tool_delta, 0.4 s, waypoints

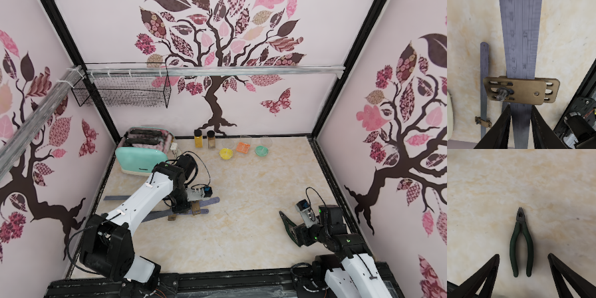R 318 815 322, -23 82 52, 91 0 41, 74. L -136 760 374, 9 99 4, 25 1 -97, 27. Camera 889, 1 74 67, 100 -2 0

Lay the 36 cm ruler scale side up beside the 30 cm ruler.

R500498500501500500501 L441533552488483519473
